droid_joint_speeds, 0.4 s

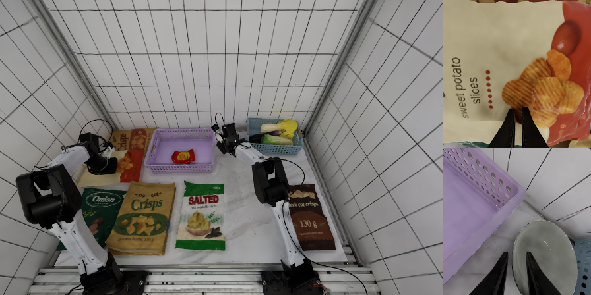R joints 20 146 119 -15 2 -23, 621 -72 52, 71 24 -67, 56 -77 31, 31. L joints 21 119 91 -47 3 14, 429 457 60, 27 4 -96, 11 -99 -1, 6. Camera -54 -65 801, 65 0 -76, 0 -100 0

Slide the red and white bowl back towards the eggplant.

[0.00, 0.00, 0.01, -0.01, 0.00, 0.00, 0.68, 0.00, 0.00, 0.00, 0.00, 0.00, 0.00, 0.97]
